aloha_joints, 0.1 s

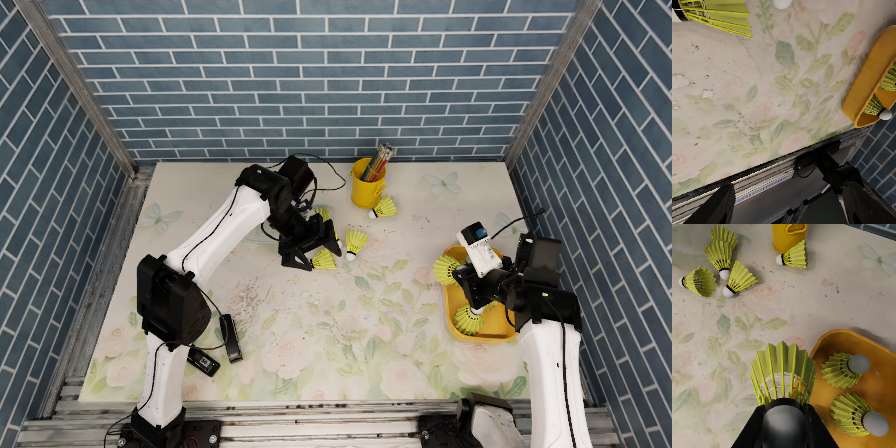R joints -14 56 54 -51 -26 -31, 265 -295 209, 63 29 -72, 44 -90 2, 25. L joints -33 123 121 -80 33 -42, 322 -9 179, -20 -52 -83, 17 -85 50, 73. Camera -107 -22 926, 57 -2 -82, -2 -100 1
[-0.577, 2.152, 2.118, -1.395, 0.580, -0.725, 0.79, -0.240, 0.971, 0.946, -0.892, -0.454, -0.548, 0.27]

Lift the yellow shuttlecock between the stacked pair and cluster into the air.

[-0.560, 2.200, 2.171, -1.398, 0.476, -0.464, 0.78, -0.301, 1.082, 1.074, -1.018, -0.409, -0.548, 0.19]
